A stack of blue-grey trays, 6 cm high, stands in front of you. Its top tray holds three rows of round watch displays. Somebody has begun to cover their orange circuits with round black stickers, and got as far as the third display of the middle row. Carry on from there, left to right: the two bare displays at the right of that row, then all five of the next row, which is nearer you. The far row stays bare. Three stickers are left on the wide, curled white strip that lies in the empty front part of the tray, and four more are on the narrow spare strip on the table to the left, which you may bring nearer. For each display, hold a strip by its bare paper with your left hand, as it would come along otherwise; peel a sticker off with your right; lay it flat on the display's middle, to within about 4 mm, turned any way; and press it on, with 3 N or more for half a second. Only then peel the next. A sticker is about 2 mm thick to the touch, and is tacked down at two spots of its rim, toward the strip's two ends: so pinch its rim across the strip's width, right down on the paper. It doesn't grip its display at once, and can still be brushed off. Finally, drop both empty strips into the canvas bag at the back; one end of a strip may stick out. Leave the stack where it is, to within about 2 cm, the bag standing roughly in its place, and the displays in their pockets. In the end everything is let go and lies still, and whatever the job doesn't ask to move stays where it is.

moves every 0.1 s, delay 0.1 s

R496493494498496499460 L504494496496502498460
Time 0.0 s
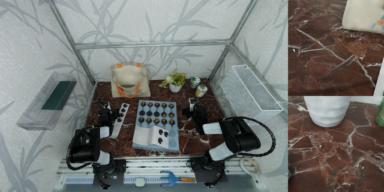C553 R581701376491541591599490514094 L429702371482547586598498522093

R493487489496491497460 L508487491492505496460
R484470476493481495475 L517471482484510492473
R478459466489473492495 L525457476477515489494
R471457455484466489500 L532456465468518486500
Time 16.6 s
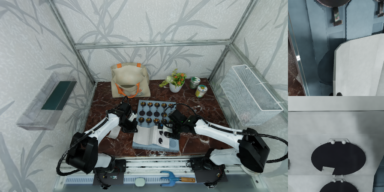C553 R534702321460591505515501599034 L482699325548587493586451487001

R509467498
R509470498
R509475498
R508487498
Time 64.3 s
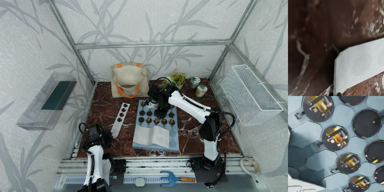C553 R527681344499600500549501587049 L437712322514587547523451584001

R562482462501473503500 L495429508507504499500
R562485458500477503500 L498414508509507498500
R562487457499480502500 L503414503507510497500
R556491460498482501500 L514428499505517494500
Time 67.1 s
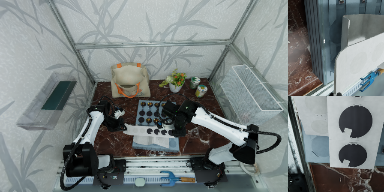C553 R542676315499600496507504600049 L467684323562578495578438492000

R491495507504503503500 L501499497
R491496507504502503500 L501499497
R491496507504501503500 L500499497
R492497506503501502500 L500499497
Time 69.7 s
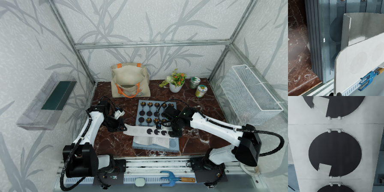C553 R539692320489599502507498600049 L467684322562578494578438494000

R503502496
R503502496
R503501497
R501499498
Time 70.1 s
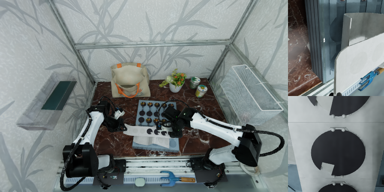C553 R540693320489599502506499600049 L467684322562578494578438494000

hold
hold
hold
hold
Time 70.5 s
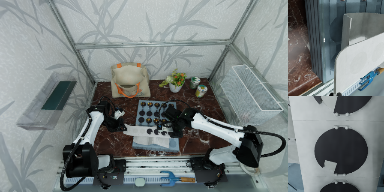C553 R540692319487599501505499600049 L467684322562578494578438494000

R500501500500501500481
R500500500500501500481
R500500500500501500489
hold
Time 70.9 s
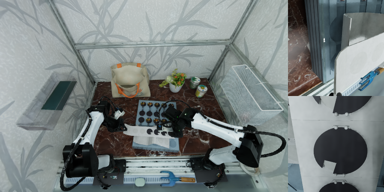C553 R540692319487599501505499600034 L467684322562578494578438494000

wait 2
R502491500500500500506
R503482500
R502468500
R501456500
R500458500
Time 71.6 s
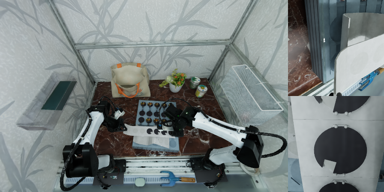C553 R540687319487599501505499600034 L467684322562578494578438493000

R500465499
R501480498
R502490499
R503497499
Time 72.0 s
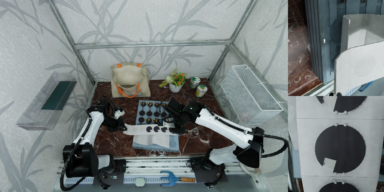C553 R539677319485599502505499600034 L467684323562578495578438493000

R502498499
R502498499
R502498500
R502499500
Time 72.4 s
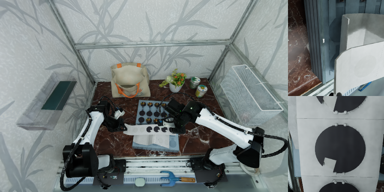C553 R539677319485599502505499600034 L467684322562578494578438494000

hold
R502502500
R501501501
hold
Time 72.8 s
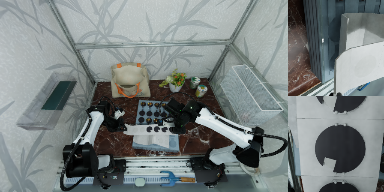C553 R539677319486599501505500600034 L467683322562578494578437494000

hold
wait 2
R501499501501501504500
R502499501501501509500
R501498500501500513500
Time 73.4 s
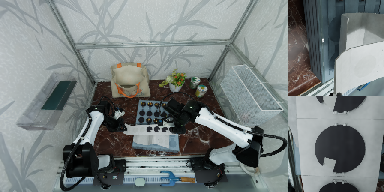C553 R539677319486599501505500600034 L467683322562578494578437494000

R502496500502500516500
R500495500502498517500
R496496499502496519500
R491496499502495520500 L502499501
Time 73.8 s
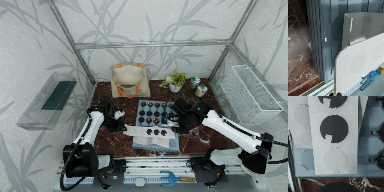C553 R543676319476597502510500599034 L466684322561579493579439493000

R490496499502494521500 L502499501
R488495500503494517500 L502499501
R488496500503494513500 L502499501
R487496500502494509500 L502499501
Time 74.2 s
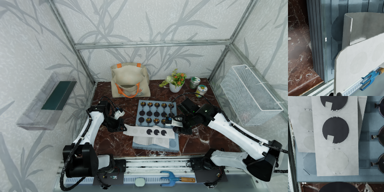C553 R544676319465593503510501599034 L466684322561579493579439493000

R490498500502495508500 L502499501
R491498500502495507500 L502499501
R492498500502495506500 L502499501
R493498500502496505500
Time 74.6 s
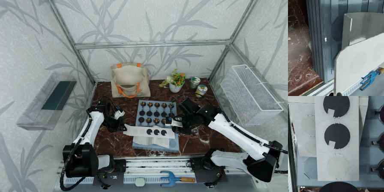C553 R542676319461592502508501600034 L467684322561579494579439493000

R495498500501498504500
R498499500
hold
hold
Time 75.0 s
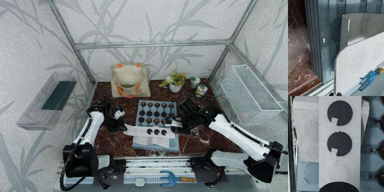C553 R541675319457590502505500600034 L467684322562578494578438493000

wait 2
R492502506499502496500
R484503512499503492500
R464504528498507484500
R449504540498510478500
